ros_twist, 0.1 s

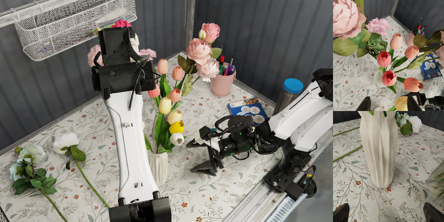R 223 -55 103, 59 71 -37, 77 -64 1, 89. L 357 19 397, 43 -68 -60, -72 -66 23, 43. Camera -115 385 891, 50 -48 -72, -69 -72 0

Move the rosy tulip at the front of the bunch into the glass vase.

right_twist: {linear: {x: 0.005, y: 0.008, z: -0.001}, angular: {x: 0.00, y: 0.03, z: -0.01}}
right_gripper: {position: 0.090}
left_twist: {linear: {x: 0.000, y: 0.000, z: 0.000}, angular: {x: 0.00, y: 0.00, z: 0.00}}
left_gripper: {position: 0.044}
